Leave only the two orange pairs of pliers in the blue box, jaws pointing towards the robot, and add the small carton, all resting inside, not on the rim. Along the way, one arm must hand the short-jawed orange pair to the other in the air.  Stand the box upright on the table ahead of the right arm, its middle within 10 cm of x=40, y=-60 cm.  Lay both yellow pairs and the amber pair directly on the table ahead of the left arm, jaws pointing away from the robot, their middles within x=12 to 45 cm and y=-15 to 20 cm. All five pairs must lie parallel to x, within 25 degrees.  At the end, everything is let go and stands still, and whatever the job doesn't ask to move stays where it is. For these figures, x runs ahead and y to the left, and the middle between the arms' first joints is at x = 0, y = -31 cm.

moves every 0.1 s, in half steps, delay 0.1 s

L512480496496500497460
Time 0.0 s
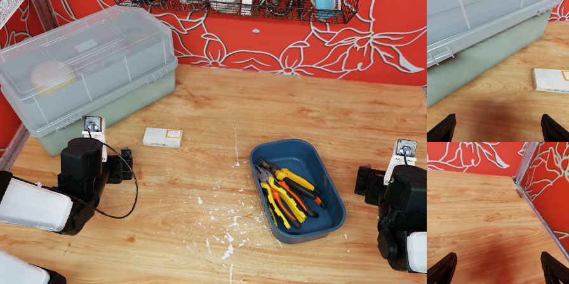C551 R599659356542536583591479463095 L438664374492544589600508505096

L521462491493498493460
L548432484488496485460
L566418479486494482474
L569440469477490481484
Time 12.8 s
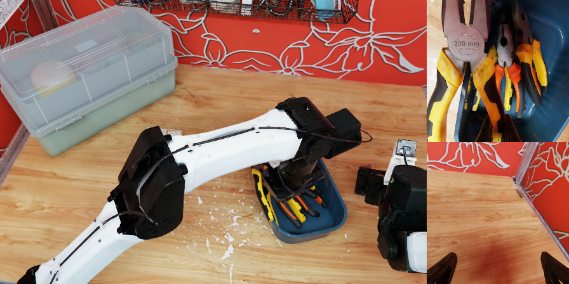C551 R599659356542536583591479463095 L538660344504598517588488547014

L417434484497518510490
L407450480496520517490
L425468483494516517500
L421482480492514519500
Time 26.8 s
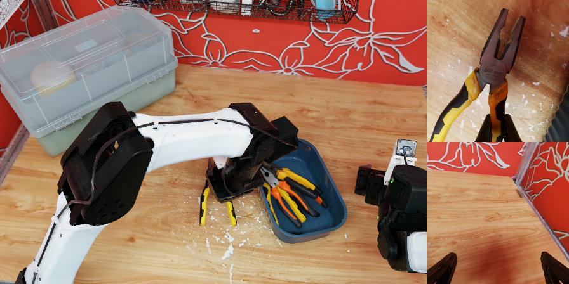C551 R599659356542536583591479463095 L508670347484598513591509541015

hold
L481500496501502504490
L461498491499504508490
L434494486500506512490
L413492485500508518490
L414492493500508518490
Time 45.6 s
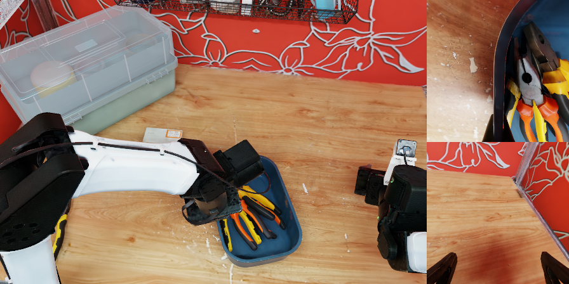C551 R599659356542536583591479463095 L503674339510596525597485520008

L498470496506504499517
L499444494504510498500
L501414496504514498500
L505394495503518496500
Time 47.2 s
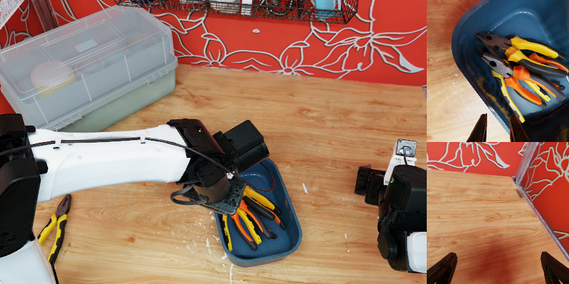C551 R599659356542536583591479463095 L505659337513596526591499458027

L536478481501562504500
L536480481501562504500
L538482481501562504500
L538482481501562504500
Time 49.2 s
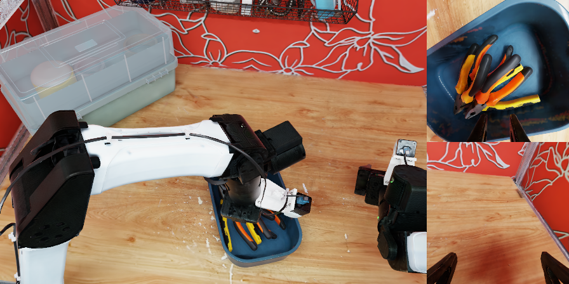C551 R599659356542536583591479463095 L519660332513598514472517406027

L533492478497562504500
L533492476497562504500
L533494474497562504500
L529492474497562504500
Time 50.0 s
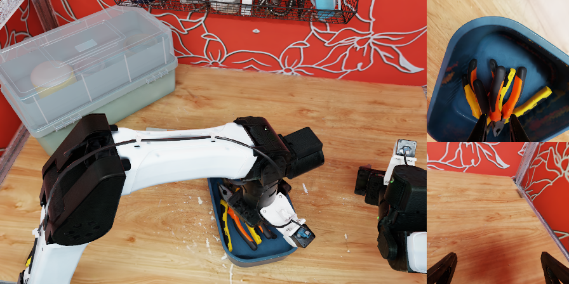C551 R599659356542536583591479463095 L525662331510599511425515435027

L523492477494546503500
L521490479494538503500
L518490480494526501500
L512488480492516499500
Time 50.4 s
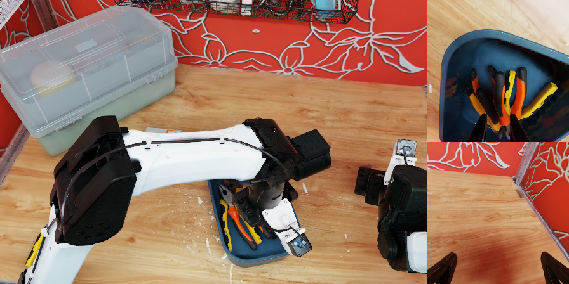C551 R599659356542536583591479463095 L527663330509599510414513450027

L510488481492508497500
L512486482492506497500
L512486482493504495500
L512490484493504495500
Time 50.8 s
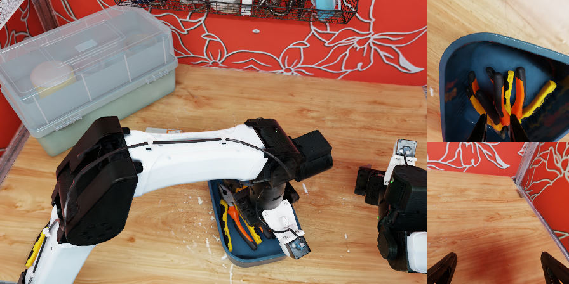C551 R599659356542536583591479463095 L527662330508599510412512454027

L506496485494502497500
L505496491
L503496496
L502496500
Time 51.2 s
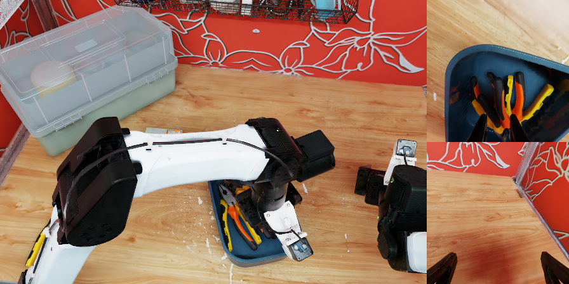C551 R599659356542536583591479463095 L528662328510599507411512455027

hold
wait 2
L504516498500502500500
L505534495500506500500
L507550493500506502500
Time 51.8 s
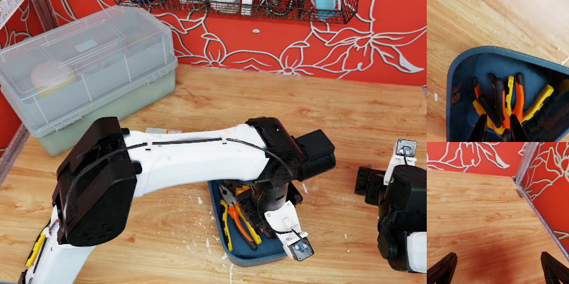C551 R599659356542536583591479463095 L528662328510599506411512455027

L505562493500506502500
L503552496
L504546499
L506540503
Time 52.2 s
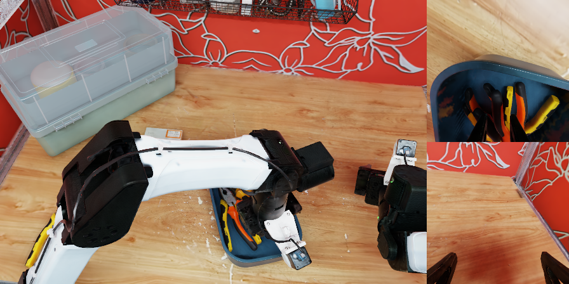C551 R599659356542536583591479463095 L529668326509599506410511457027

L504542503
L500538502
L498534500
L500532500
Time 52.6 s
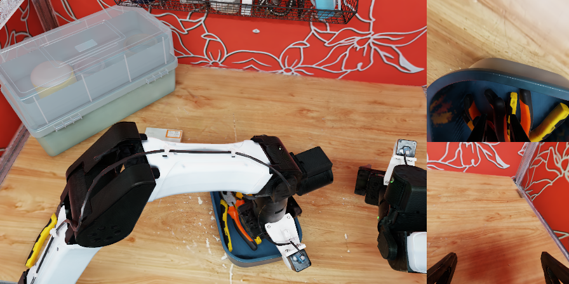C551 R599659356542536583591479463095 L530671327510599506410512457027

L498534500
L498538500
L496538501
L496530499
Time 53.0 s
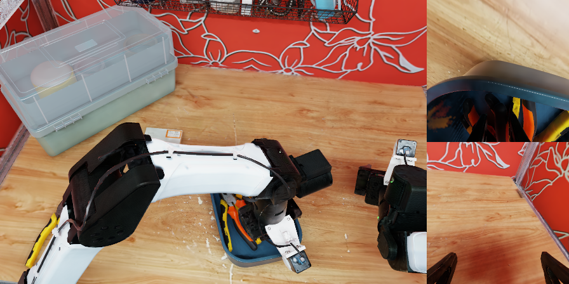C551 R599659356542536583591479463095 L530673327511599506410512457027

L496524499
L496520499
L494518499
L494518499
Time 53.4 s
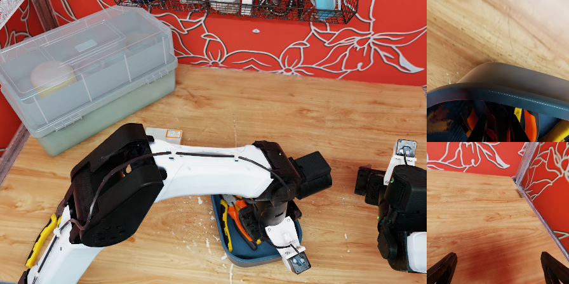C551 R599659356542536583591479463095 L530674327511599506410513457027

L494518499
L494516499
L496512499
L498504500
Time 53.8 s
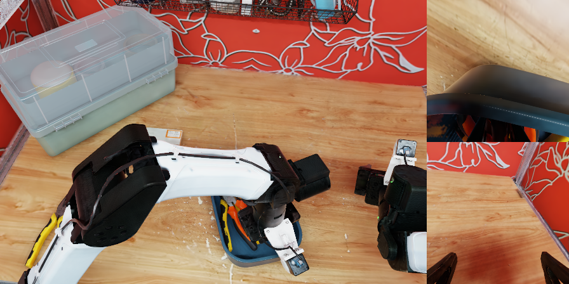C551 R599659356542536583591479463095 L530676327510599506410511458027

hold
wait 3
L500502500500500500473
L498502500500500500473
L498500500500500502485
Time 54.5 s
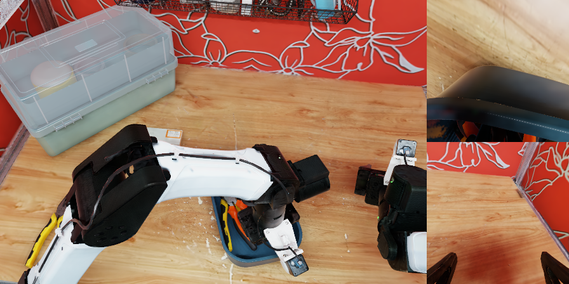C551 R599659356542536583591479463095 L530677327510599506410511458016

L500500502500500502486
L500500502500500502486
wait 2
L498490500490500513490
L494480499477500525490
L491468493468498532490
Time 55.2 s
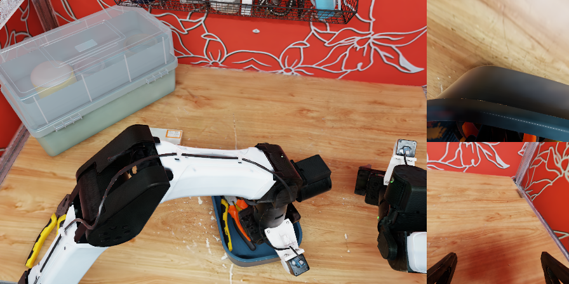C551 R599659356542536583591479463095 L530677327506600504410507457015

L484460488462498535490
L474444483467500526490
L465430480474500517490
L451400476487502506490
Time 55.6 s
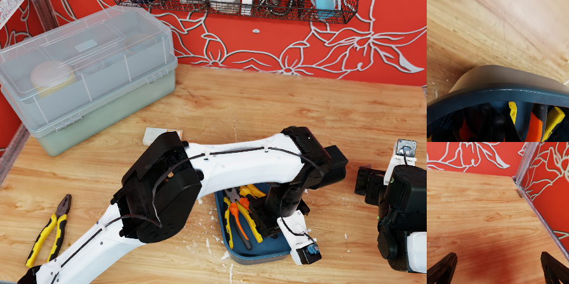C551 R599659356542536583591479463095 L531675327490599489411486456015

L440378471492500501490
L447392479
L462404487
L475430493
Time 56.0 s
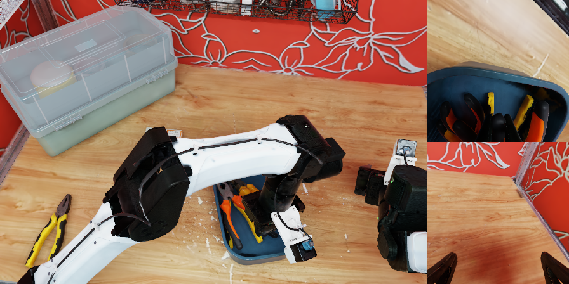C551 R599659356542536583591479463095 L526666324488598485411483459015

L477452495
L479458495
L479456497
L481458496
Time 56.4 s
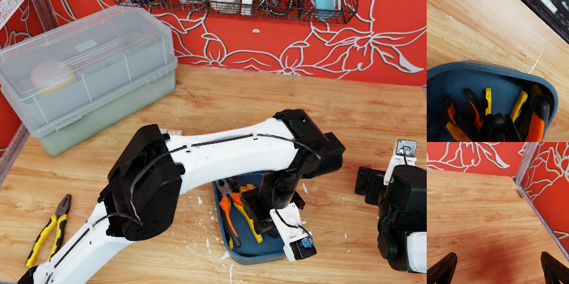C551 R599659356542536583591479463095 L525664324489598484410483459015

L484464498
L492478497
L500496498
L504508499
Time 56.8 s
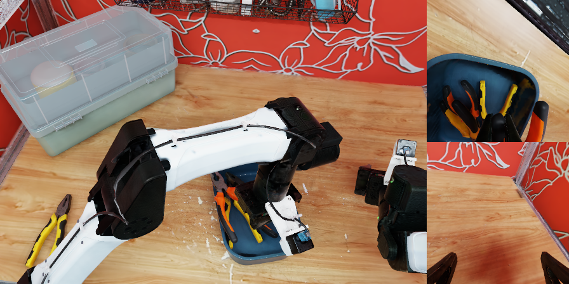C551 R599659356542536583591479463095 L523658323490598484411484458015

L506510501
L506510501
L506508501
L506508501
L506508501
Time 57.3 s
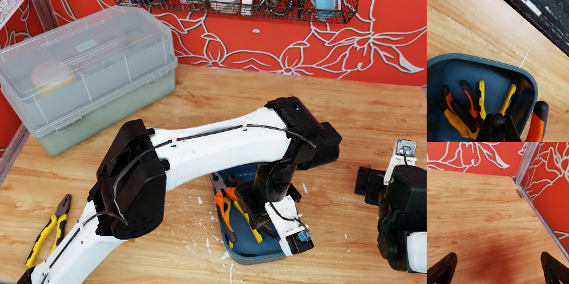C551 R599659356542536583591479463095 L522658323489598484411484458015

L506508501
L506508501
L504508501
L504508499
L502506500
hold
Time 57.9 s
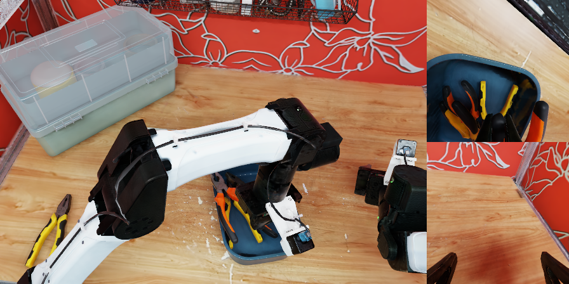C551 R599659356542536583591479463095 L523659323490598484411484457015

hold
hold
hold
R491490493499496506477 L498488500495486495490
R480482488498494514476 L496478501490472487490
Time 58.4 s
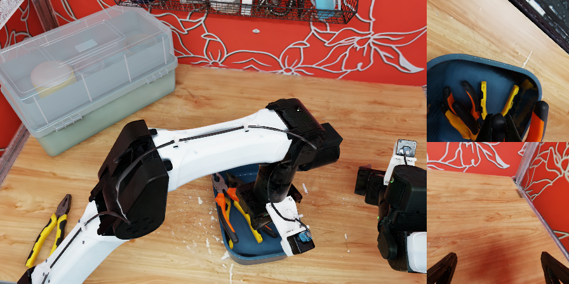C551 R599659356542537583591479463090 L523659323490598484411484457015

R469470482495490523487 L496466501488460481490
R463468479494486529500 L495448507487452475490
R457472477488484534500 L503428508490450469490
R452480474485482536500 L507424505489450465490
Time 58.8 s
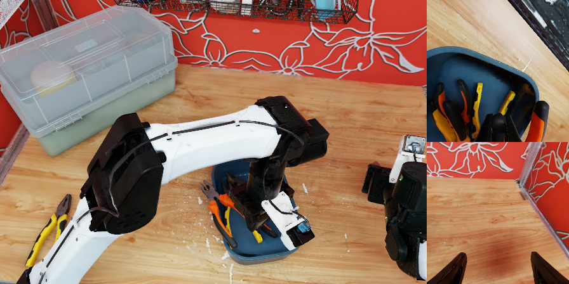C551 R596651353535538586594487467072 L521659324497597476420483443015

R448484470481480539500 L508430501488450467490
R447484466479480541500 L508436501486450468490
R447482465479480541500 L510438503486448468490
R447480465479480541500 L511436505486448468490
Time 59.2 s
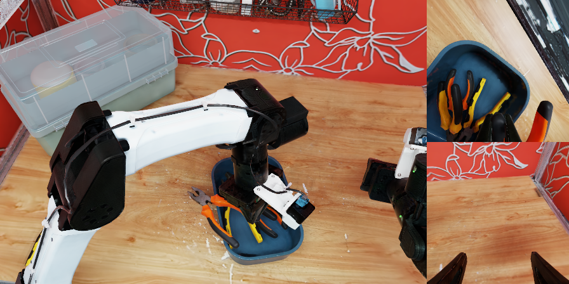C551 R589644350520545587597502476072 L520652324514595472434488426015

R447478463481480541500 L513432504487448465490
R447476463481480541500 L517432506487448463490
R445472463483480541500 L517432506487450463490
R445468463483480541500 L517430508487450463490
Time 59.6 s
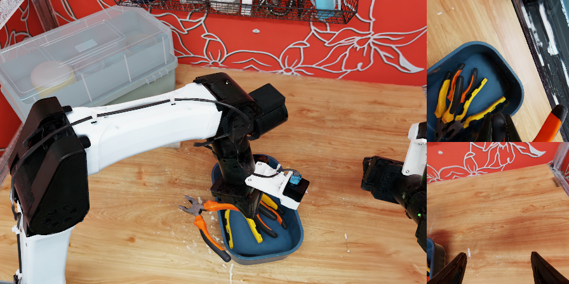C551 R583639346505552585597517484072 L519647324530591472454488412015

R445466461485480542500 L517430510487450461490
R445462461485480542500 L517428510487448461490
R443460461485480542500 L517428510487448461490
R441458461485480540500 L522426511489448459490
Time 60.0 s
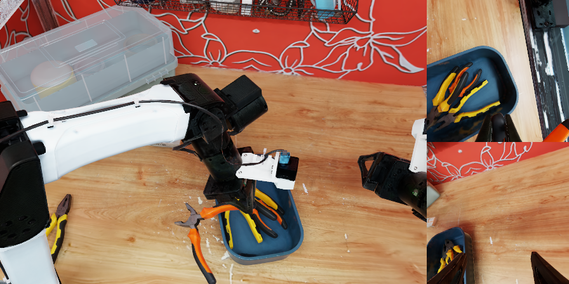C551 R577632342488556582594534491072 L518642325546586476477485404015

R440460459487480540500 L522426513489450459490
R442460459487480542500 L522426515489450459490
R442460457487480542500 L523424519488450457490
R442458459487480542500 L521424520490448457490
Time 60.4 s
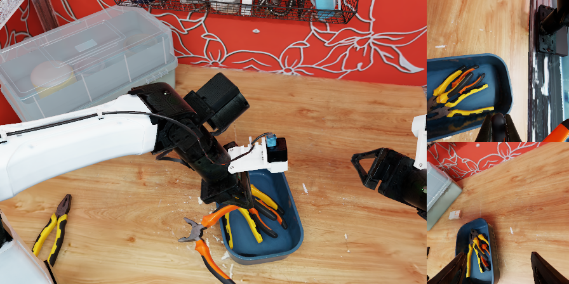C551 R569626337471556578587549497072 L517638325559579484500480402015

R442460459489480542500 L521424521490448457490
R444462459489480540500 L521422523492448457490
R446466461489480540500 L521420525492452455490
R447464463489480542500 L521420525490454455490
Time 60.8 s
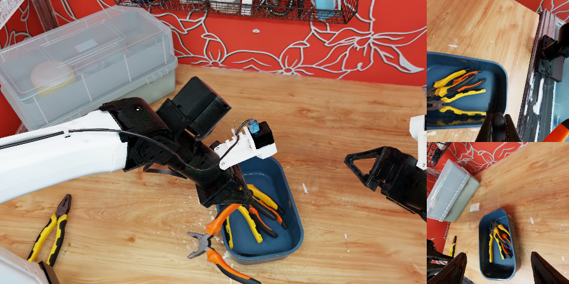C551 R563622333455553572577564501072 L516634325569572494522471407015

R447464463491480541500 L519418526484466452490
R447464463491478541500 L519416524477476449490
R446464461491478541500 L519414520472484443490
R446468461491478541500 L516412516470488441490
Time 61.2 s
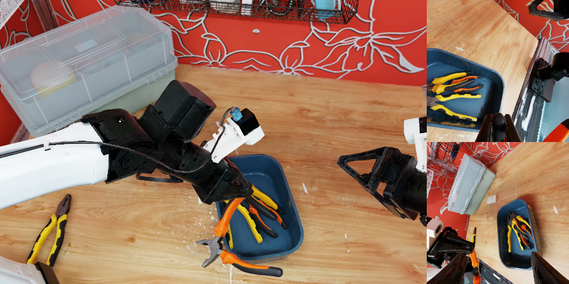C551 R556618329440546566564577504072 L516631327578563500535456417015

R446472461489478542500 L517408508470492439490
R446476461489478542500 L517402504470496437490
R445480461489476542500 L514400502471496435490
R445478463491476539500 L512400502471496435490
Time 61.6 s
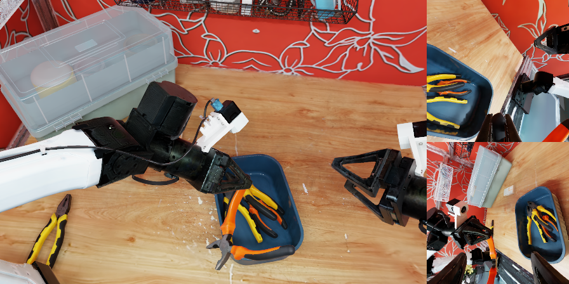C551 R550614324428536559549587506072 L516629329587549496534434433015

R445474465491478539500 L508398501473498435490
R447470465493478539500 L506394501473498435490
R449472466491478541500 L504392501475498435490
R453470468491480541500 L500390502478496436490
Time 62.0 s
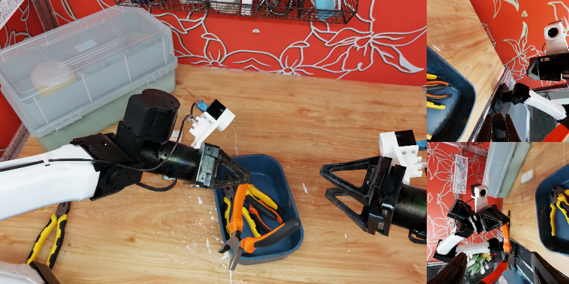C551 R543612319417524551532595506072 L516627330595531494525415453015

R453468468493480539500 L498390500478496436490
R453464468495480539500 L496394502478496436490
R458462469497480537500 L494400503480496440490
R464466474496484533500 L493408505485494445490
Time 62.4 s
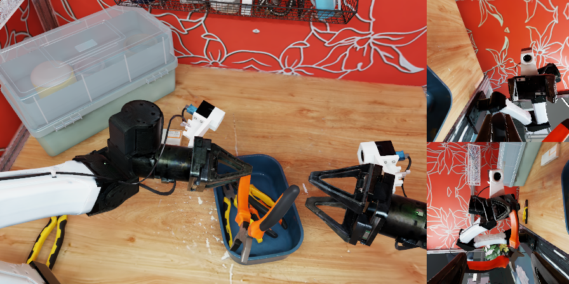C551 R536610314410510541513599503072 L516622331599511496509404473015

R471466480498488529500 L488408504489494449490
R482470486501492520500 L488412504501494458490
R487474490502494518500 L486418502503494461490
R489480491502496516500 L486426502504492465490
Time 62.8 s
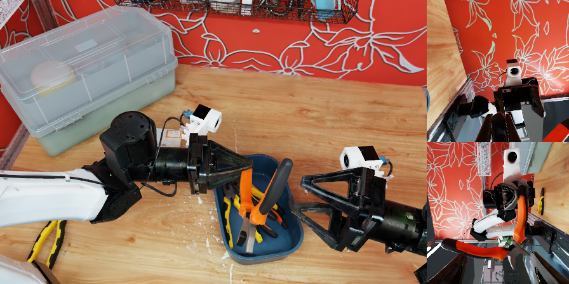C551 R531607311406500534500600501072 L516619331600497497497401486015

R487488490500496514500 L486434504502492466490
R487488490498496514500 L486440504500492466490
R487486492498496514500 L486440504500490466490
R489488493500498512500 L486438502504490467490
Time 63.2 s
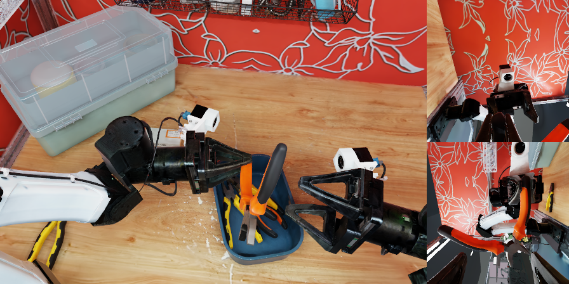C551 R529605309405494531494600500072 L516617332600491499491401493015

R494492499499500508500 L486436500508492471490
R498496502 L488438498513494474490
L488444498513494478490
R499504504 L488448498516494480490
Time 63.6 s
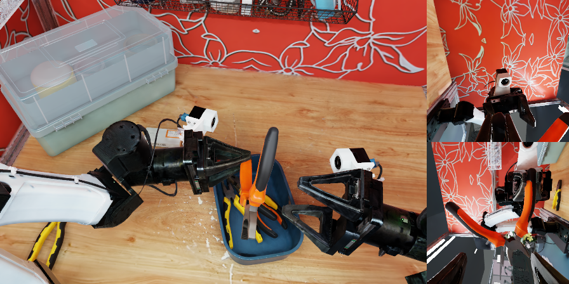C551 R528604308405490529490599501072 L516615333599487501487401497015

R499504504 L488450498516494480490
R498504502 L487452496516494480490
L489456495514496482490
L491462493512498486490
